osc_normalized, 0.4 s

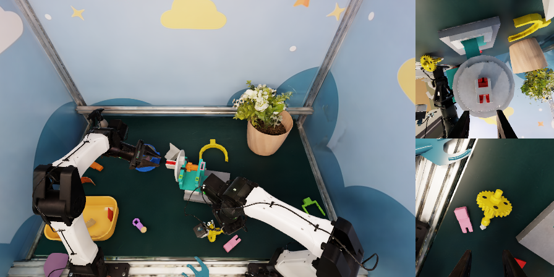R 137 -123 128, 1 9 -100, 88 48 5, 38. L 360 133 176, -2 -88 -48, 96 -15 25, 32. Camera -117 -63 898, 63 0 -77, 0 -100 0

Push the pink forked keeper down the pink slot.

[-0.134, -0.075, -0.175, -0.026, 0.023, 0.118, 0.25, 0.000, 0.000, 0.000, 0.000, 0.000, 0.000, 0.34]
